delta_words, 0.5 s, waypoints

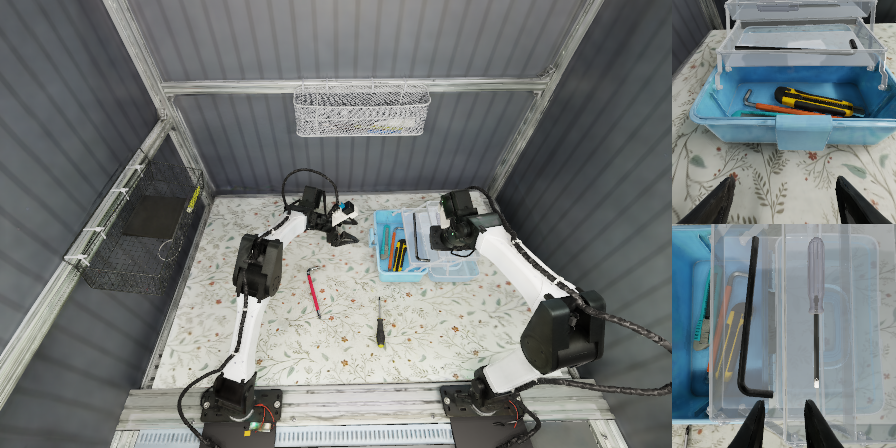R 298 713 512, 2 87 49, 100 -1 -2, 25. L 48 788 611, 90 44 3, 2 2 -100, 69. Camera 884, -1 77 63, 100 2 0

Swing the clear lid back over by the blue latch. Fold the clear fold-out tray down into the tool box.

R right 0 tipaway 0 close 1 L right 4 down 12 near 10 tipnear 3 cw 2 tipright 1 open 1
